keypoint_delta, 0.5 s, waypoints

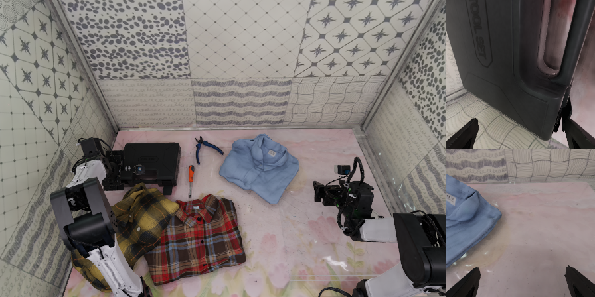R 370 809 502, -9 43 90, 100 6 7, 94. L -396 809 564, 0 83 56, 2 56 -83, 94. Camera 893, -1 77 64, 100 1 0

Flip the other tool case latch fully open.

R500500500500499500500499500 L500498500499502498499496505
